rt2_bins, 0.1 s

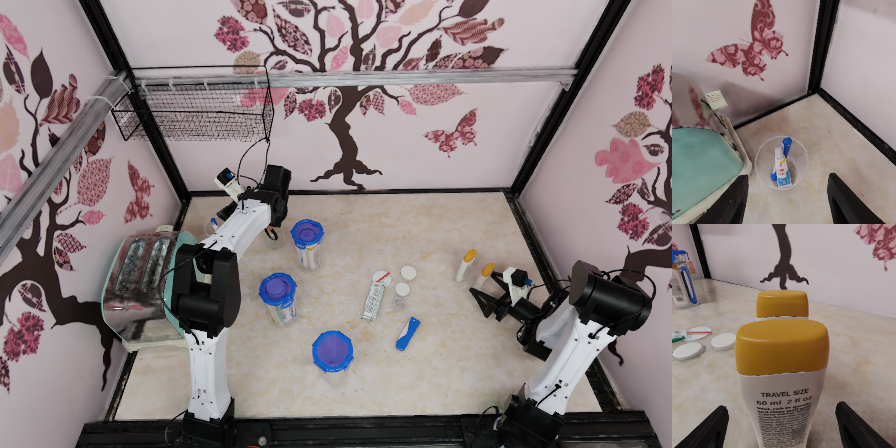R 349 -340 53, 78 61 -12, 62 -79 0, 78. L 508 336 200, 45 79 -41, 87 -50 -2, 59. Camera -124 55 875, 64 0 -77, -2 -100 -1

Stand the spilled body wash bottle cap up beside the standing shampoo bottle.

0 128 128 128 127 127 128 16 128 128 128 128 128 128 88
